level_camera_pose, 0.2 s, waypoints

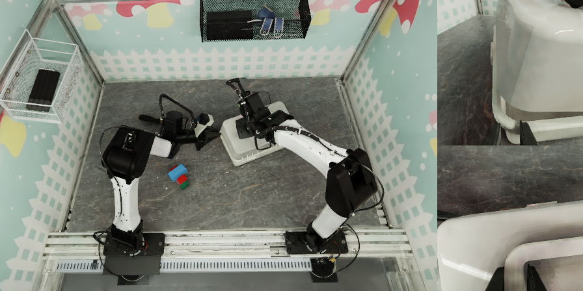R 83 790 538, -18 81 57, 96 2 27, 19. L -24 877 565, 92 26 27, 29 -1 -96, 16. Camera 948, -2 86 50, 100 2 0
R521697384482581557596502527019 L494719391592526527529499404016

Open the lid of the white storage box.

R520693387479577560596505527000 L494720391592527528529499404015
